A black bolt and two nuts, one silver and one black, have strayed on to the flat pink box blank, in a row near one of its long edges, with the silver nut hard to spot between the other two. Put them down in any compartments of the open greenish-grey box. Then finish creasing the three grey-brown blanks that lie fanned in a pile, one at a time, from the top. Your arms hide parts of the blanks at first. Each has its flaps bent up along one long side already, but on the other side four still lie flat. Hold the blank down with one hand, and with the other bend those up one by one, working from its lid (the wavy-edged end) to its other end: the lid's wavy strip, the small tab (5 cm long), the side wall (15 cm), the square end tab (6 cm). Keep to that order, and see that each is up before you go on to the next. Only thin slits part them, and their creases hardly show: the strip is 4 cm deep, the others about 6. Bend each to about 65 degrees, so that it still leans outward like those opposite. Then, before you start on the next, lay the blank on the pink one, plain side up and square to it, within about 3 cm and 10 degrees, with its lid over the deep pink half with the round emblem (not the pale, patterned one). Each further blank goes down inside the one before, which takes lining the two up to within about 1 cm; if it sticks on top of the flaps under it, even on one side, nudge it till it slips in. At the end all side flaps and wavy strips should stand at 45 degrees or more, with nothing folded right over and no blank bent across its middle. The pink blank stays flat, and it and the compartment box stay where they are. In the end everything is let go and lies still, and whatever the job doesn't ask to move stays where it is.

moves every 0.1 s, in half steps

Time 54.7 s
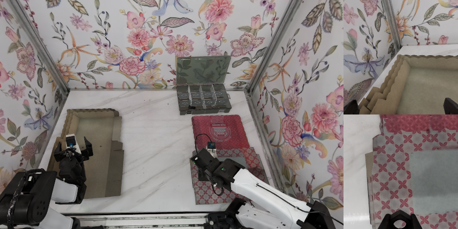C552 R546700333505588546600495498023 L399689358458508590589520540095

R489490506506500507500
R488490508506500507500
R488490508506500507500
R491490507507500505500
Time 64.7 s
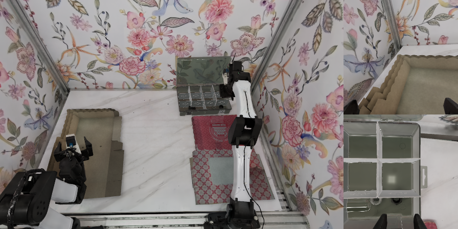C552 R579696438503589545599492509031 L399689358458508590589520540095

hold
hold
hold
R472500490499502506539 L502500505496494494485
R444500478497502512539 L504500511493486486485
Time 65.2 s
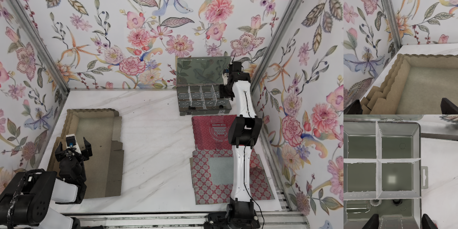C552 R579699437503590543599493508059 L399689358457510590589520540085

R417496464495502517521 L504498515491480481492
R424460478505500513500 L498500510492480483500
R415434485511500516500 L491514505486478481500
R415432480512500518500 L493522501483474479500
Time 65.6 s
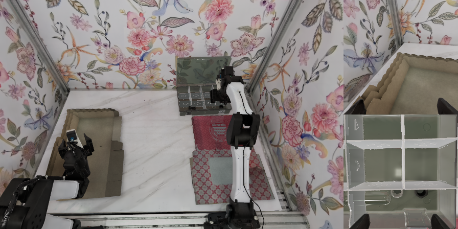C552 R568702433497592538600500507070 L400688361452515586588514546081

R411448468505502519500 L497514507484474478500
R428460469502502516500 L496506505488478482500
R423462471502502516500 L491512500486476483500
R418464467501502518500 L494516499485474480500
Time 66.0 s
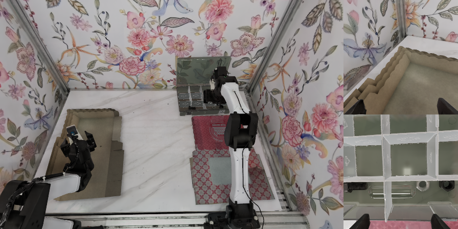C552 R558702429491593536600508505070 L401688363447524581584508553081

R410462457500504520500 L498510504485472478500
R425456467502502516500 L496506500487478484500
R422454468504502517500 L493512495486476483500
R420456468503502519500 L494516493484474482500
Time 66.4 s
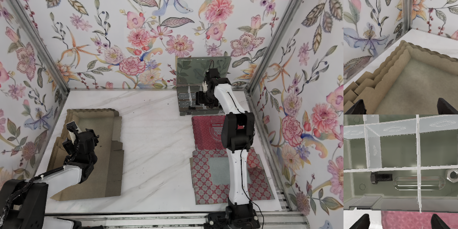C552 R547701425485593534599514504070 L402688365443532576580503559081

R412462457499504522500 L499510502485472480500
R428460464501502518500 L498510499487478485500
R424460465501502518500 L496522494482476486500
R421462461500502520500 L496526489479474484500
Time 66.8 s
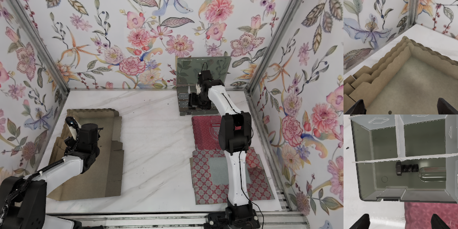C552 R536701420478592532597522502070 L403687368440542568574497567081

R412464456498502521500 L499520497479472482500
R427462462499502517500 L496514494484478487500
R425462463501502518500 L494518489482476486500
R423462460500502520500 L495520487480476485500
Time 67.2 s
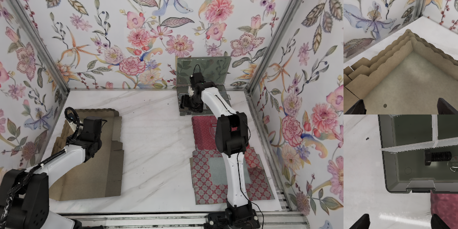C552 R525701415472592529596529500070 L404688370438551560567494574081

R415464454498502521500 L498516495479474482500
R429460463501502518500 L498514490483478488500
R425462461500502520500 L499518487482478486500
R424462458500502520500 L501522487479478484500
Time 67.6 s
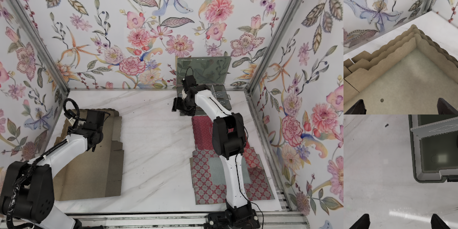C552 R514702410466590527593536497070 L404687372437558551558492581081

R414462456499502522500 L504518495478476480500
R429462463501502518500 L502514490480482485500
R425462461498502519500 L503518484479480484500
R423462460498502521500 L502520481477480483500
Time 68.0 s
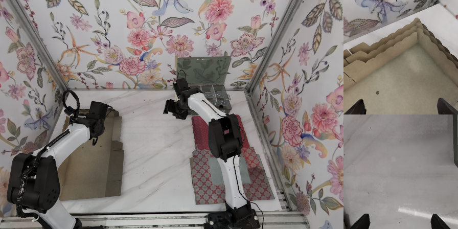C552 R503702406460588525590543495070 L406687374439566544551491586081

R414462456497502523500 L504518491478476480500
R434464461498502519500 L499518487480480485500
R429464458498502519500 L497518481479480484500
R427464457498502519500 L497518481477478483500
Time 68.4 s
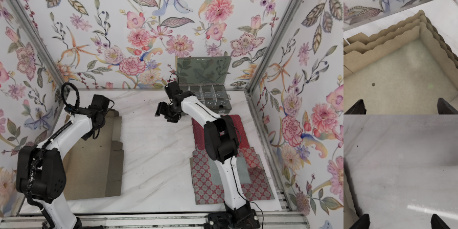C552 R492702401454586522587549492070 L408688376442573536542490590081

R415460454499502523500 L499516487476476481500
R432460462500502520500 L498516484479480484500
R428462460500500520500 L499518478477480483500
R425460461499502522500 L500518476475478483500
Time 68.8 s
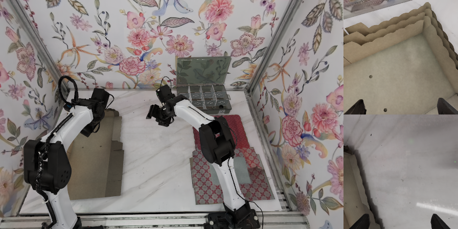C552 R481702396448583520583555489070 L409688379447580528533490594081

R416462457499502523500 L500514485474476480500
R433466462498502519500 L498516480476480485500
R429470458498500519500 L499518473474480484500
R426474459496502520500 L501518472472478484500
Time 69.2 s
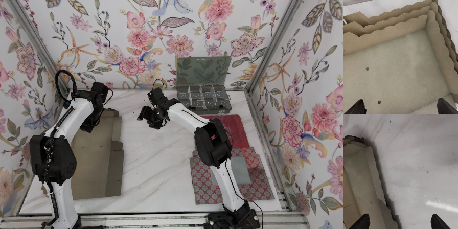C552 R470699391441578520578561487070 L410688381452586520524491597081

R422478458496502520500 L502514479473478482500
R433484462495502517500 L500516474474480484500
R439492465495500515500 L497518462474486491500
R449498471494502513500 L496516459476492494500
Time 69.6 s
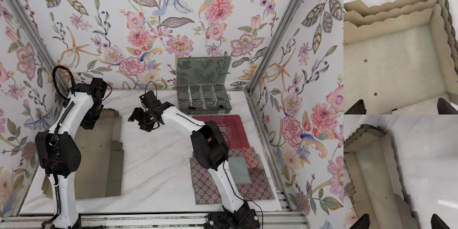C552 R460696387435574519572568485070 L411688383458590513516493598081

R455504474495502511500 L494514463481494498500
R460508476496500509500 L493512471485496500500
R463506475497498507500 L492512473484496502500
R468506478498498506500 L491510476486496503500
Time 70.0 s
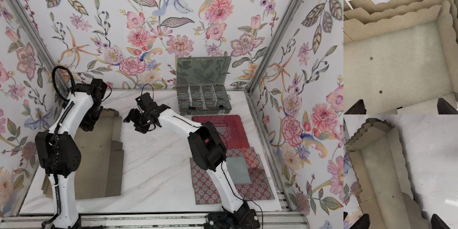C552 R455697385432571519569570483070 L411689380459591509515497599081

R473506482 L495508482488498502500
R475504483498498506500 L496504489
R474500484 L497498497
R472496484499498506500
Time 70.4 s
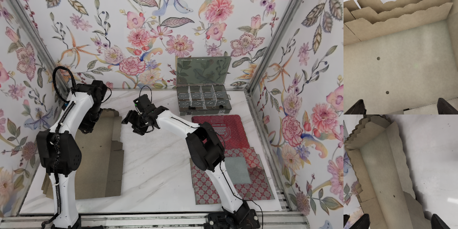C552 R453698383432571518568571480070 L410690378458591504514502599081

R474494484 L501496503
R479492489
R482490490
R485490494503498503500
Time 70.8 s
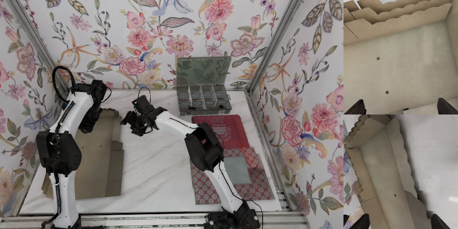C552 R452699383431571517568571480070 L410690378458591505514501599081

R488490493
R488490493505496504500
R490492493
R493494495
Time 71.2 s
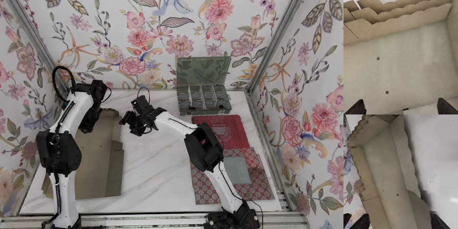C552 R450698382430569518567572481070 L410690378458591505514501599081

R497498497
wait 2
R503502497
R503502497
R503502497
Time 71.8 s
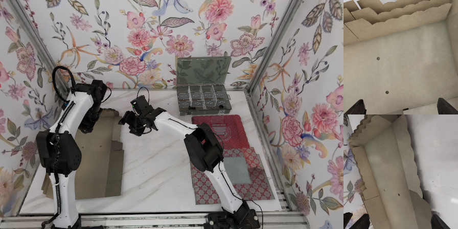C552 R450697382429569518566573482070 L410690378458591505514501599081

R503502497
hold
hold
R500496500
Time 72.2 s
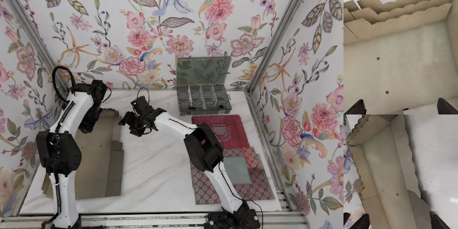C552 R450698382430569517567572482070 L410690378458591505514501599081

R500494500
R500494500
R490486509505502509500 L479522508502494496500
R480476515510502517500 L461544514501488494500
R471470522514502523500 L446564518500484489500
R465460526516504529500 L440582518497480486500
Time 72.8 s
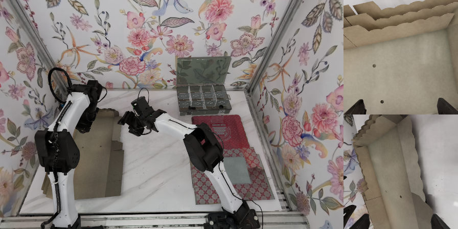C552 R448697383426564520563577485070 L404694381459591504508500600081

R460454531516504533500 L445586517496482483500
R460456531516504533500 L453584517499484482500
R468480523511504529500 L456580520501484483500
R475506517505504524500 L456574522503484482500
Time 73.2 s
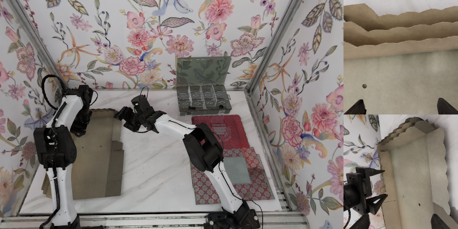C552 R443691387418551526551586492070 L394706383465593498498501600081

R480530511501504518500 L455572524502482481500
R480546511499504517500 L467568521503486484500
R477558512499504517500 L479564517504490486500
R485582504495504511500 L499554506502494490500
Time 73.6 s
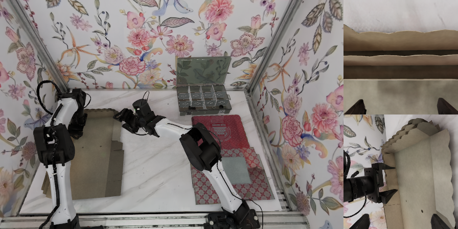C552 R441695388415544528544589493070 L387716385469595496490501600081

R490596498489504504500 L507550503501498492500
R495586496489502500500 L510546498501498494500
R503574493488502493500 L511538494499498493500
R509564489488502488500 L512528492499498493500
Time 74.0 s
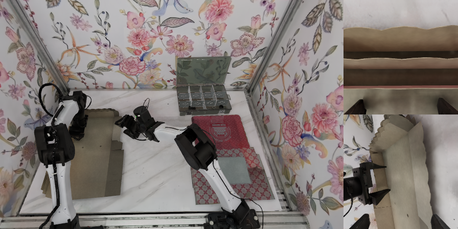C552 R441706387415546527545589489070 L387720386470595497490500599081

R508552491488502488500 L514520493499498493500
R505552493490502489500 L513520490498500495500
R502554496492502492500 L513518490498500495500
R499560497492504492500 L511516490498500495500
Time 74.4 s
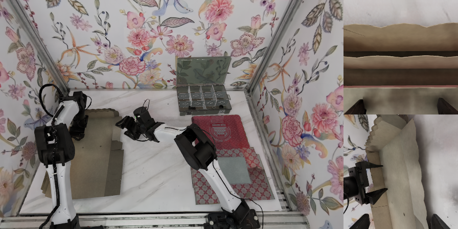C552 R442708386416549525547587487070 L387721386470595497489499599081

R499564497491504492500 L511516490496500494500
R499560497491504492500 L511516490496500494500
R500548500492504492500 L511514490496500494500
R495536502493504495500 L511514490496500494500
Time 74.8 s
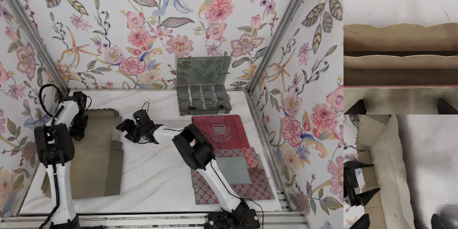C552 R442713385417551524549586486070 L387721386470595498489499599081

R490530502493504495500 L510514491496500494500
R485530500493504495500 L510514491496500494500
R485528500493504495500 L508514491496500494500
R488522503495504496500 L508514491496500494500
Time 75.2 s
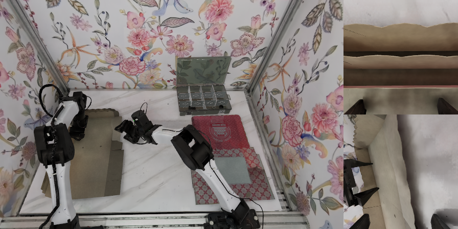C552 R440714384417552523550586486070 L387721386470595498489498599081

R491518507498504499500 L508514491495500496500
R496518509 L508514491495500496500
R496520509 L508514491495500496500
R498520510 L508514491494500493500
R498520510 L510514491494500493500
R498520510 L510514491494500493500
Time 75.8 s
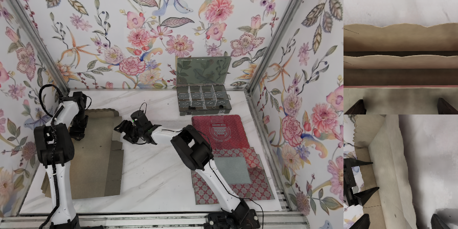C552 R440714384417552522550586486070 L387721386470595498489498599081

R496520509 L508514491493500495500
R496516509 L508514491493500495500
R499514506 L508514491495500496500
R504514502 L508514491493500495500
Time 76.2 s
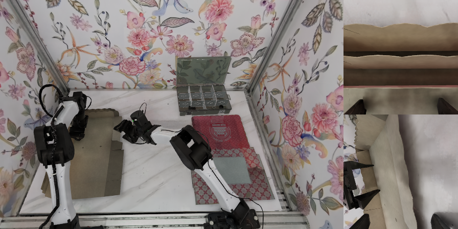C552 R439715385417551524548586486070 L387721386470595498489498599081

R504514500497502497500 L508514491493500495500
R505514498 L508514491495500496500
R503514497 L508514491495500496500
R503514497 L508514491495500496500
R503514497 L508514491493500495500
R503512497 L508514491493500495500
R503512497 L508514491495500496500
R503512497 L508514491495500496500
R501516498494502493500 L508514491495500496500
R497520497493506491500 L508514491495500496500
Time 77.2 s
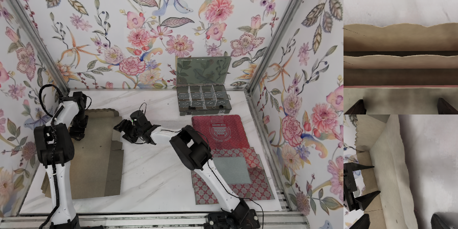C552 R438715386417551525548586485070 L387721386470595498489498599081

R493528491491504490500 L508514491495500496500
R493534482489502486500 L508514491493500495500
R491520481488498488500 L508514491493500495500
R490506483487496490500 L508514491495500496500
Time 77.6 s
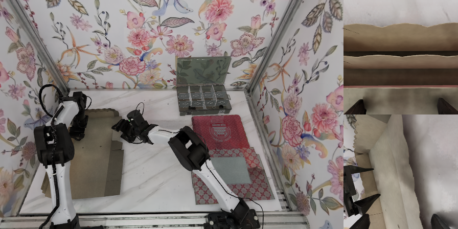C552 R436715386419553526550585484070 L387721386470595498489498599081

R490478487493496497500 L508514491495500496500
R489452491498496506500 L508514491495500496500
R490450493503496508500 L508514491495500496500
R489448495505496509500 L508514491495500496500
